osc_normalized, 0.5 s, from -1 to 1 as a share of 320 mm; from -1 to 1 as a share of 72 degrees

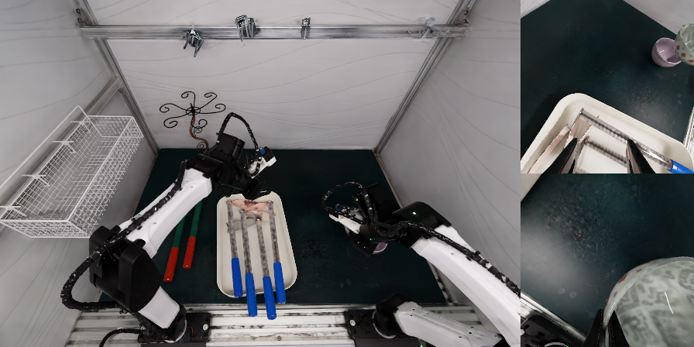R 203 -230 177, 28 4 -96, 72 -67 18, 5. L 344 41 247, 24 -67 -70, -86 -49 18, 43. Camera -58 61 794, 64 -1 -77, -2 -100 0

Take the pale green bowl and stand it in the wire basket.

[0.029, 0.417, 0.003, -0.015, 0.011, 0.544, 1.00, 0.001, 0.001, 0.000, -0.001, 0.002, 0.002, 0.06]
